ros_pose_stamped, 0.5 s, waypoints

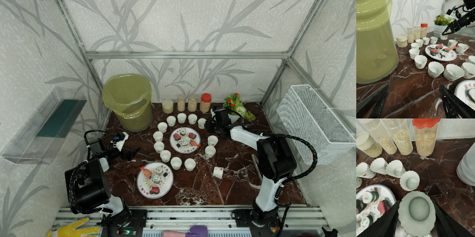R 475 -137 86, 66 22 -72, 15 -98 -16, 61. L 338 306 108, 69 -65 -31, -68 -73 0, 93. Camera -115 56 875, 63 0 -77, 0 -100 0
right_pose: {position: {x: 0.4755, y: -0.1368, z: 0.0859}, orientation: {x: -0.927, y: -0.042, z: -0.360, w: 0.100}}
right_gripper: {position: 0.0610}
left_pose: {position: {x: 0.3375, y: 0.3055, z: 0.1075}, orientation: {x: 0.753, y: -0.296, z: 0.546, w: 0.217}}
left_gripper: {position: 0.0933}

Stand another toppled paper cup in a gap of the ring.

right_pose: {position: {x: 0.4769, y: -0.1387, z: 0.0508}, orientation: {x: -0.929, y: -0.041, z: -0.355, w: 0.100}}
right_gripper: {position: 0.0593}
left_gripper: {position: 0.0938}
